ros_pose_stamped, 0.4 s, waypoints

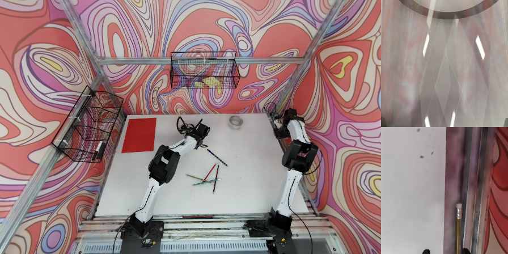R 509 -526 42, 22 -22 -95, 4 -97 23, 25. L 513 51 32, 63 12 -76, 59 -71 38, 92. Camera -84 69 904, 62 0 -78, -1 -100 -1
right_pose: {position: {x: 0.5095, y: -0.5262, z: 0.0419}, orientation: {x: 0.987, y: 0.031, z: 0.110, w: 0.115}}
right_gripper: {position: 0.0250}
left_pose: {position: {x: 0.5132, y: 0.0512, z: 0.0318}, orientation: {x: 0.863, y: 0.371, z: 0.335, w: 0.076}}
left_gripper: {position: 0.0924}

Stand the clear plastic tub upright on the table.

right_gripper: {position: 0.0260}
left_pose: {position: {x: 0.5095, y: 0.0519, z: 0.0357}, orientation: {x: 0.864, y: 0.371, z: 0.333, w: 0.079}}
